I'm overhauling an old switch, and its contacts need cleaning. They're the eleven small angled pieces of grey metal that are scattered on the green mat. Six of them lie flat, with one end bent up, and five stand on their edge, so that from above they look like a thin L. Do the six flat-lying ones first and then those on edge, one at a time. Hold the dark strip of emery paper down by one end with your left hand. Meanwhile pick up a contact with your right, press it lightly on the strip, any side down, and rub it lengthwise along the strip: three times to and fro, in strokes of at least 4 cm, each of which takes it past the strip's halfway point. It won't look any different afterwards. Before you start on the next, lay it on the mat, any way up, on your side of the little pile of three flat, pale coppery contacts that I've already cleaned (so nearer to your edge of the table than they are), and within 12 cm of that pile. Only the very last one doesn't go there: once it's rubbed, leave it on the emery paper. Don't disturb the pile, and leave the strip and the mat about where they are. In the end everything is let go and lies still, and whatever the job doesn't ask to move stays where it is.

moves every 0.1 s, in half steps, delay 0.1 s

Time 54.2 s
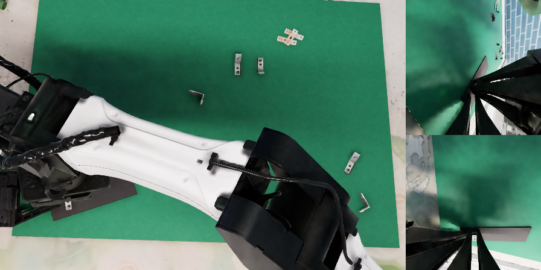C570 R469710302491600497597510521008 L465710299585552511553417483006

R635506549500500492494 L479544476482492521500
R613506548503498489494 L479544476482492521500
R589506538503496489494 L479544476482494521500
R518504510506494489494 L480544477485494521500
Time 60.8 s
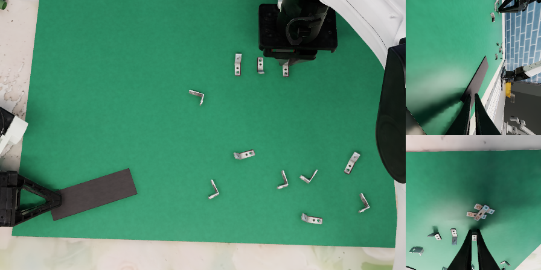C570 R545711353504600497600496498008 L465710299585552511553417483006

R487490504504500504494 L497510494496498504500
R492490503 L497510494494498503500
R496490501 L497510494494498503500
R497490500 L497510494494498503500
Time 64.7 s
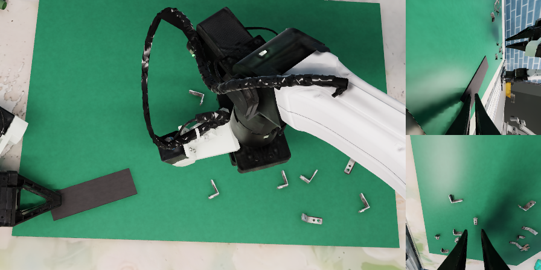C570 R527703315500600501473499596023 L465710299585552512553417483006

R499510499499492499500 L497510492493498504500
R499510499497494497500 L497510494494498503500
R500510497497494497500 L496510493493498504500
R501510499 L496510493493498504500
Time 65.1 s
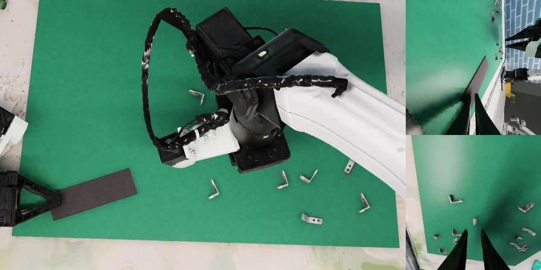C570 R527703315499600501471499596023 L465710299585552512553417483006

R501510499 L499510493494498503500
R501510499 L497510492493498504500
R501510499 L496510493493498504500
R501510499 L497510494494498503500
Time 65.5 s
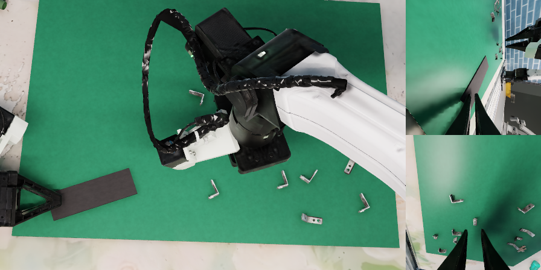C570 R527703315499600501469499595023 L465710299585552512553417483006

R501508499 L496510493493498504500
L497510494494498503500
L497510492493498504500
L499510493494498506500
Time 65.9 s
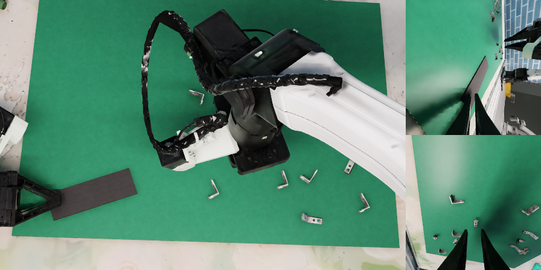C570 R527704315500600500469500595023 L465710299585552512553417483006

R500508503 L497510494494498506500
R499516504 L496510493494498503500
R499528504 L496510493494498503500
R501536501 L499510493494498503500
R503536500 L497510492493498504500
R501530501 L496510493493498504500
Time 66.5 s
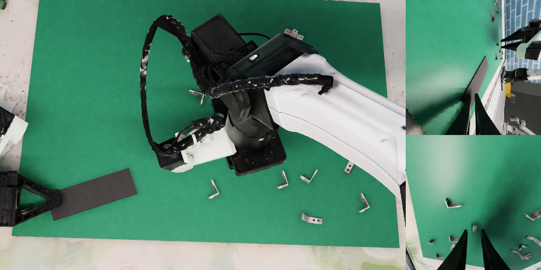C570 R527708315501600499469501595023 L465710299585552512553417483006

R499518504 L496510493493498504500
R500508506 L497510492493498504500
R501504501 L497510492493498504500
R503502500 L497510492494498503500
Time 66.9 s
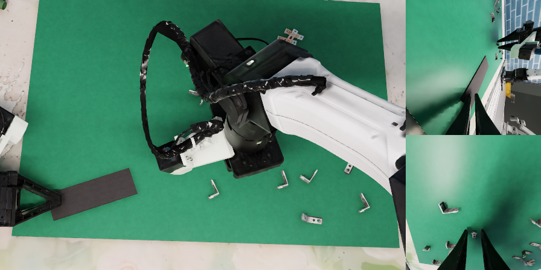C570 R526711315500600500469500595023 L465710299585552512553417483006

R504502499 L496510493493498504500
R504502499 L497510492493498504500
R504502499 L497510492493498504500
R504502499 L497510492493498504500
L497510492493498504500
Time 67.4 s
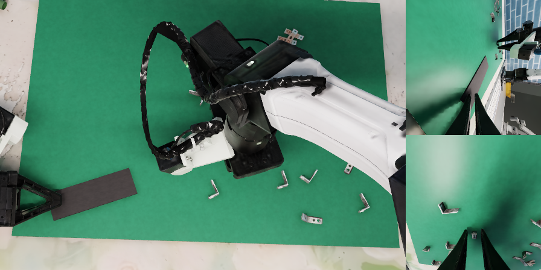C570 R526711315500600500469500595023 L465710299585552512553417483006

L497510492494498503500
L497510492493498504500
L496510493493498504500
R500498500500500500477 L497510492493498504500
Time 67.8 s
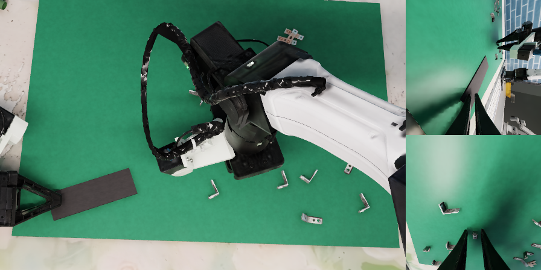C570 R527711315501600500469501595023 L465710299585552512553417483006

R500498500500500500477 L497510492493498504500
R500498500500500500493 L497510492493498504500
R500498500500500500494 L497510492493498504500
R500498500500500500494 L496510493493498504500
R500498500500500500494 L497510492493498504500
R500482500 L497510492493498504500
R500464500 L496510493493498504500
R494446500499508501494 L493516490493498507500
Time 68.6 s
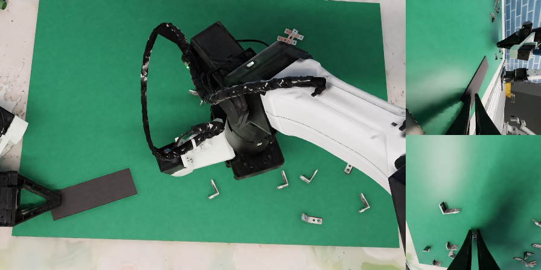C570 R527711315501600499469501595008 L465710299585552512553417483006

R486432503501514504494 L491520489490496510500
R469434500501534504494 L487528484487496513500
R458444492500550503494 L483536480485494516500
R432460483497574503494 L480540477483494520500
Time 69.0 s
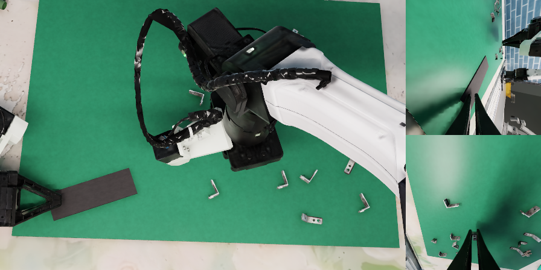C570 R525705316501600499476501597008 L465710299585552512553417483006

R418478478494594503494 L477546475482492521500
R408494476490614504494 L479546476482492521500
R402504474487628504494 L479544476483492520500
R398502475489636506494 L479544476483492520500
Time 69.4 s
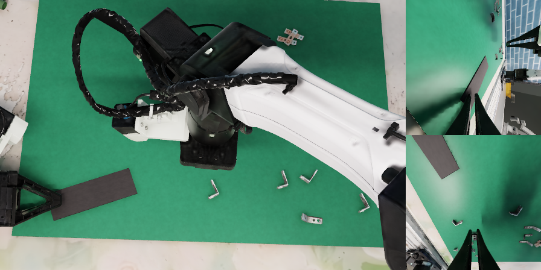C570 R513701314500600499516501599008 L465710299585552512553417483006

R391498476490640507494 L479544476482492521500
R395496478490636507494 L479544476482492521500
R400498479490634507494 L479544476482492521500
R414508482489618506494 L479544476483492520500
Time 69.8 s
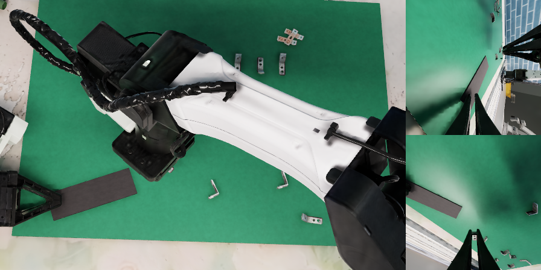C570 R497702311497600498570503571008 L465710299584552512553417483006

R425518485490602504494 L479544476483492520500
R445528488493576504494 L479544476483492520500
R458530492496558504494 L479544476482492521500
R466526497499536507494 L479544476482492521500
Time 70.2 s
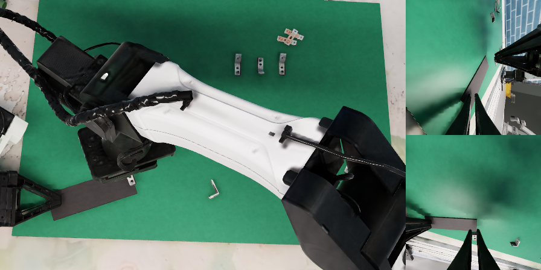C570 R488706309497600496594504533008 L465710299584552512554417483006

R472524500499522507494 L479544476482492521500
R479524499499512507494 L479544476483492520500
R484526496499508504494 L480544477483492520500
R486522494499506504494 L479544476483492520500
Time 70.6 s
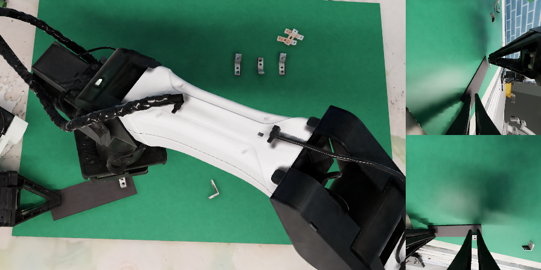C570 R486709309495600497597505523008 L465710299584552512554417483006

R484516496 L479544476482492521500
R484510496 L479546476482492521500
R486508494 L479546476482492521500
R489508494 L479544476482492521500
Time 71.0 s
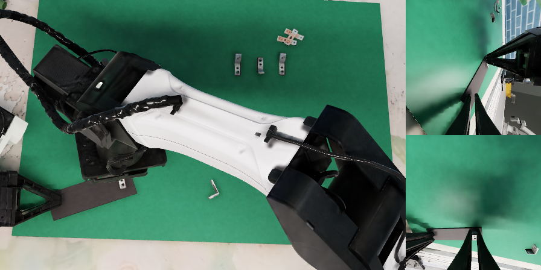C570 R486710309495600497597506522008 L465710299584552512554417483006

R489508494 L479544476482492521500
R493506496 L479544476482492521500
R496504496 L480544477483492520500
R496504496 L480544477483494520500
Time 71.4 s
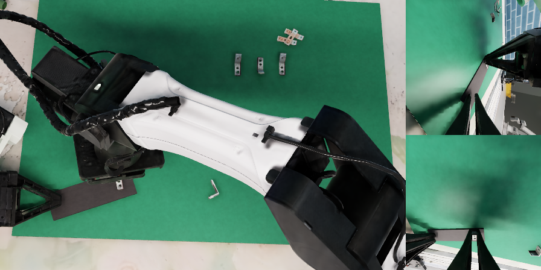C570 R485710309494600497598507521008 L465710299584552512554417483006

R465502485 L479544476483494520500
R432502472 L479544476482492521500
R402500462 L480544477483492520500
R392500455 L480544477483494520500
R421498464496502504494 L479544476483494520500
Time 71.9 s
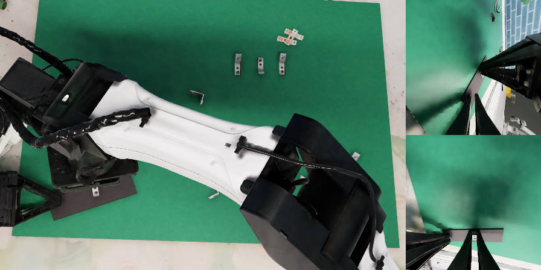C570 R475710305493600498597507522008 L465710299584552512554417483006

R449498475493504507494 L479544476483492520500
R480498489494504506494 L480544477483494520500
R482498490493502507494 L480544477483494520500
R527502507496500501494 L479544476483494520500
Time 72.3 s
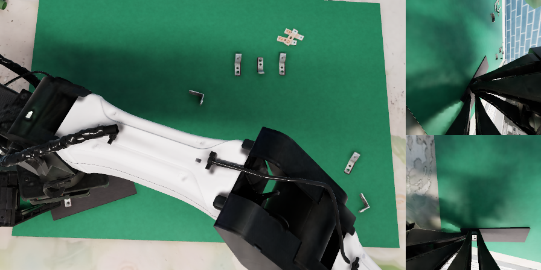C570 R468710303493600498597507521008 L465710299584552512554417483006

R572506527497500497494 L480544477483494520500
R605506536 L480544477483494520500
R632506546497500492494 L480544477483494520500
R616504545500498489494 L480544477483494520500
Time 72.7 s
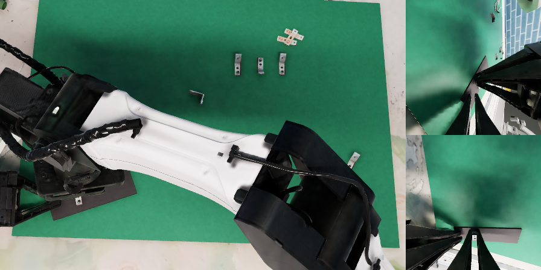C570 R474710304488599496597513520008 L465710299584552512553417483006

R591504536503498489494 L480544477483494520500
R520502508504496490494 L480544477483494520500
R469502486506496489494 L480544477485494521500
R431500473506496489494 L480544477485494521500
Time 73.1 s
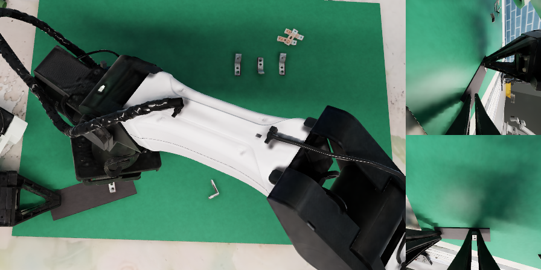C570 R483710308489599495597512519008 L465710299585552512553417483006

R398500461504498493494 L480544477485494521500
R414500462500500500494 L480544477485494521500
R440500472496502501494 L480544477485494521500
R479500487494504500494 L480544477485494521500
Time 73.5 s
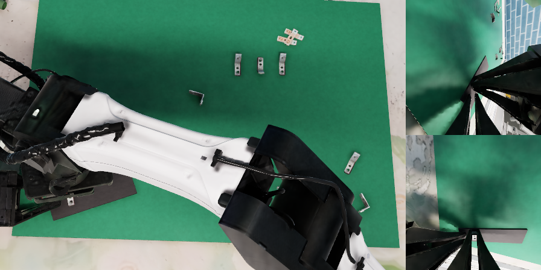C570 R469710303492600498597508523008 L465710299585552512553417483006

R487500493496504501494 L480544477485494521500
R530502510499502501494 L480544477483494520500
R575506527499502499494 L480544477485494521500
R608506539 L480544477485494521500
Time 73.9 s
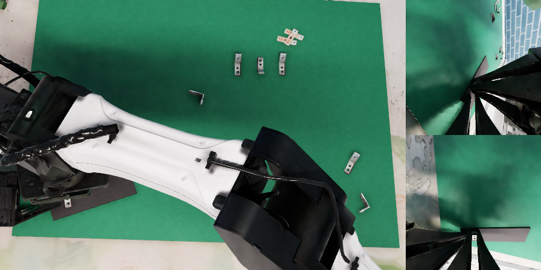C570 R469710302491600497597509521008 L465710299584552512553417483006

R630506548499500493494 L480544477483494520500
R612504546501498490494 L480544477483494520500
R586504538503496489494 L480544477485494521500
R517502508504494490494 L480544477483494520500
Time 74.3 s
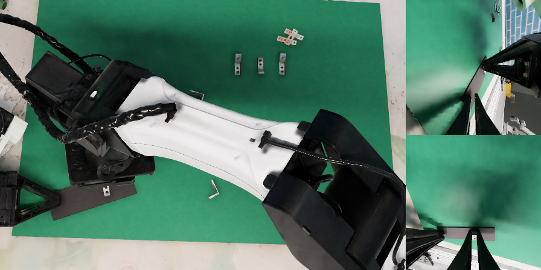C570 R482710307488599495597513519008 L465710299585552512553417483006

R466500486504496490494 L480544477485494521500
R429500475506498489494 L480544477485494521500
R399500462504498493494 L480544477485494521500
R414498462501500499494 L480544477485494521500
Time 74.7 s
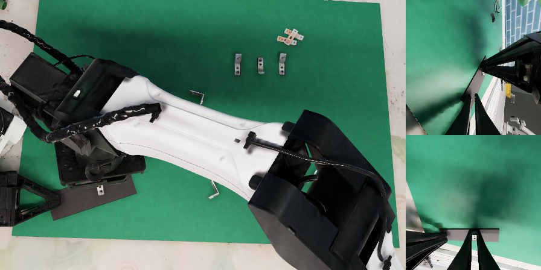C570 R477710306492600496597509521008 L465710299585552512553417483006

R440500472497502503494 L480544477485494521500
R477500489497506500494 L480544477485494521500
R486500494496504501494 L480544477483494520500
R531502511497502500494 L480544477483494520500
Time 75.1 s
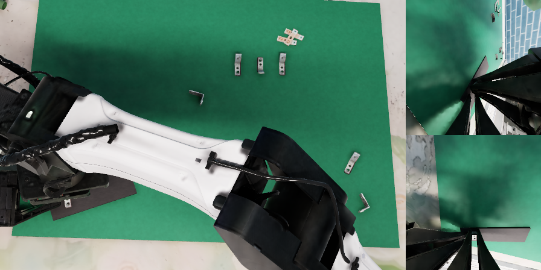C570 R468710302493600497597508521008 L465710299584552512554417483006

R575504529499500499494 L480544477485494521500
R606504538 L480544477483494520500
R630506548499500493494 L480544477485494521500
R611504548501500490494 L480544477485494521500
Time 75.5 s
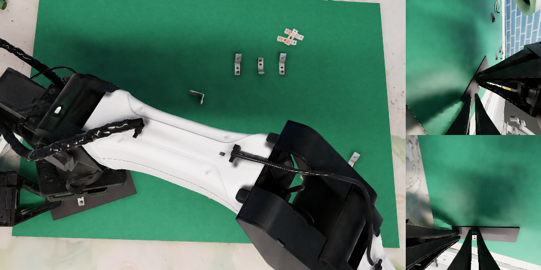C570 R475710304488599495597512520008 L465710299585552512553417483006

R586504538503496489494 L480544477485494521500
R545504520504494490494 L480544477485494521500
R521502507506494489494 L480544477485494521500
R521502507506498489494 L480544477485494521500
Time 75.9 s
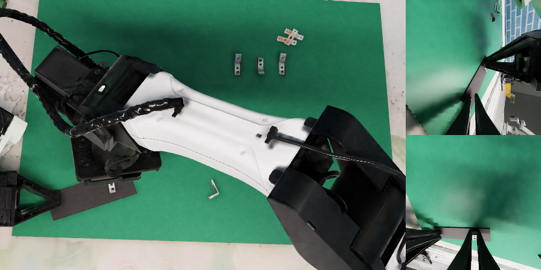C570 R483710308488599494597513520008 L465710299585552512553417483006

R521502507506498489494 L480544477485494521500
R523502511506498489494 L480544477485494521500
R520502508504498490494 L480544477485494521500
R520502508504498490494 L480544477485494521500
